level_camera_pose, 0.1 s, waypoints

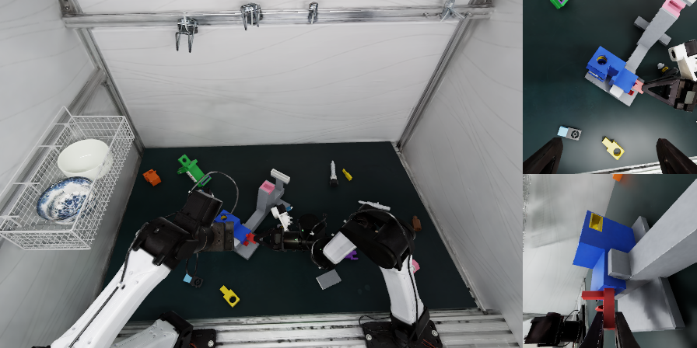R -14 818 409, -97 20 15, 23 91 33, 10. L -130 652 340, 12 85 51, 99 -11 -5, 89. Camera 875, 0 77 64, 100 1 0
R496704352403520515523591533010 L468663335512585551599489495089

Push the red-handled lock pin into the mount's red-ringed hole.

R496703353404521517526588539000 L468663335512584552599489496089
